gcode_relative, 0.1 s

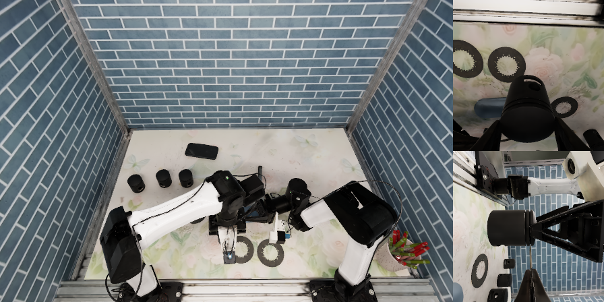R 195 -2 158, -33 94 0, 1 0 100, 2. L 145 61 174, -1 1 -100, -5 100 1, 56. Camera -130 62 889, 64 0 -77, -1 -100 0

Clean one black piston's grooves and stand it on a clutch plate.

T1 G91 G1 X0.0 Y0.0 Z0.0 A0.0 B0.0 C0.0 S0.0
T2 G91 G1 X0.9 Y-0.1 Z0.0 A0.0 B-0.4 C3.8 S15.2
